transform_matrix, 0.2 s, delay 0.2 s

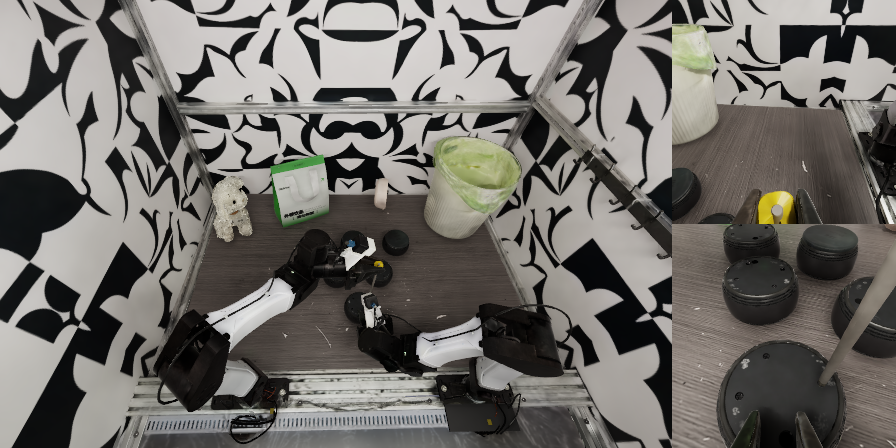R 201 -13 57, 84 27 -48, 32 -95 2, 22. L 240 -32 266, 9 -98 -15, -100 -8 -2, 22. Camera -129 98 898, 63 -3 -78, -2 -100 2
right matrix: 0.448 0.319 0.835 0.201 0.169 -0.948 0.271 -0.013 0.878 0.020 -0.478 0.057; gripper: 0.022
left matrix: -0.007 -0.996 0.087 0.240 -0.156 -0.085 -0.984 -0.032 0.988 -0.020 -0.155 0.266; gripper: 0.022

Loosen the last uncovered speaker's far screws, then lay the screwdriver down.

right matrix: 0.473 0.345 0.810 0.196 0.242 -0.935 0.257 -0.023 0.847 0.074 -0.526 0.041
left matrix: 0.106 -0.872 0.479 0.249 -0.187 -0.490 -0.851 -0.026 0.977 0.000 -0.215 0.244; gripper: 0.000
